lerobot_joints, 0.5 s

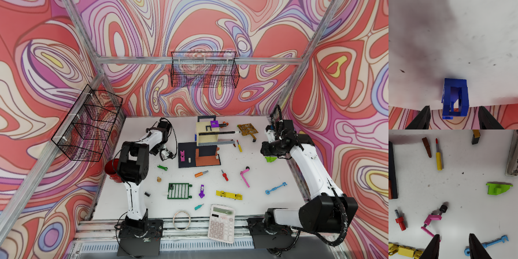R joints -3 77 72 -61 -4 -2, 302 -313 197, 39 5 -92, 0 -100 -6, 32. L joints -11 117 83 -46 -29 109, 420 300 53, 23 44 -87, -89 45 0, 52. Camera -123 65 890, 64 -2 -77, -2 -100 1
{"right_j1.pos": -3.3, "right_j2.pos": 77.0, "right_j3.pos": 71.9, "right_j4.pos": -61.3, "right_j5.pos": -3.6, "right_j6.pos": -2.4, "right_grip.pos": 35, "left_j1.pos": -11.2, "left_j2.pos": 117.0, "left_j3.pos": 83.0, "left_j4.pos": -45.9, "left_j5.pos": -29.1, "left_j6.pos": 109.0, "left_grip.pos": 57}

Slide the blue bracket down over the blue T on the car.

{"right_j1.pos": -3.3, "right_j2.pos": 77.0, "right_j3.pos": 71.9, "right_j4.pos": -61.3, "right_j5.pos": -3.6, "right_j6.pos": -2.4, "right_grip.pos": 35, "left_j1.pos": -9.2, "left_j2.pos": 119.2, "left_j3.pos": 80.9, "left_j4.pos": -40.5, "left_j5.pos": -29.3, "left_j6.pos": 110.8, "left_grip.pos": 59}
